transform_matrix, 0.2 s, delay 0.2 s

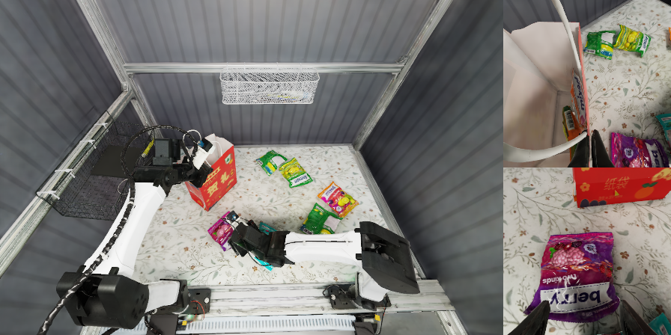R 204 111 89, 53 49 -69, 68 -73 1, 64. L 373 208 267, 59 -47 -65, -65 -76 -4, 2. Camera -51 62 797, 63 -1 -78, -3 -100 0
right matrix: 0.504 0.680 0.532 0.204 0.476 -0.733 0.486 0.111 0.721 0.009 -0.693 0.089; gripper: 0.064
left matrix: 0.471 -0.652 0.595 0.373 -0.450 -0.757 -0.473 0.208 0.759 -0.045 -0.650 0.267; gripper: 0.002

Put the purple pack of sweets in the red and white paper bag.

left matrix: 0.472 -0.691 0.547 0.370 -0.440 -0.723 -0.533 0.202 0.764 0.011 -0.645 0.270; gripper: 0.000
